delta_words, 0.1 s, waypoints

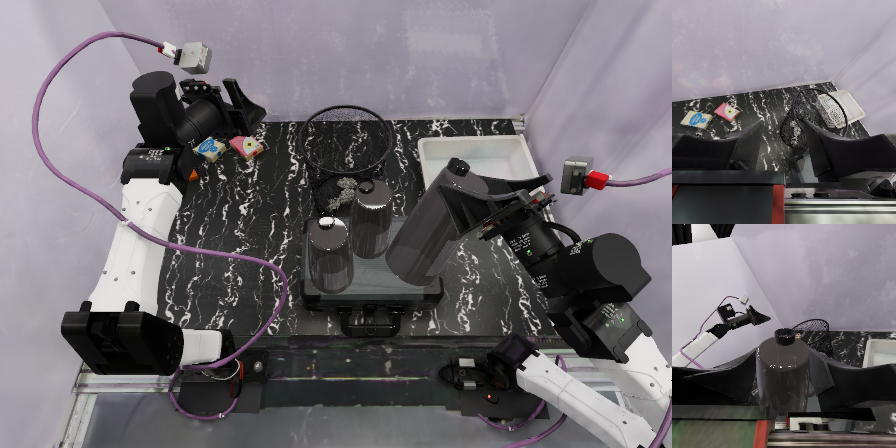R 178 434 322, -51 -27 82, 68 45 57, 76. L -186 485 546, 42 20 88, 89 -28 -36, 66. Camera 855, -2 86 51, 100 2 0

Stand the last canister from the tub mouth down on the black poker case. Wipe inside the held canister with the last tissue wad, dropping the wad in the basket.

R left 15 down 49 tipaway 10 ccw 1 tipright 14 close 41 L tipaway 0 close 1
